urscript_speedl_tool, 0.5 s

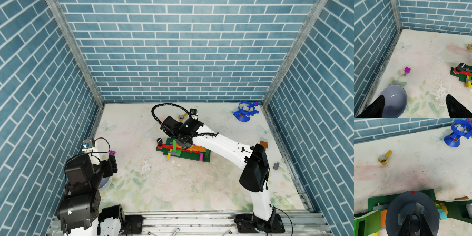R 81 690 484, 29 68 67, 94 -10 -32, 13. L -284 611 309, -17 52 84, 98 0 20, 83. Camera 903, 1 77 64, 100 -1 0

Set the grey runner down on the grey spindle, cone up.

speedl(in_tool([0.010, -0.002, -0.013, 0.00, 0.06, -0.01]), a=5) # right
rq_move(153) # right
speedl(in_tool([0.000, 0.000, 0.000, 0.00, 0.00, 0.00]), a=5) # left
rq_move(35) # left
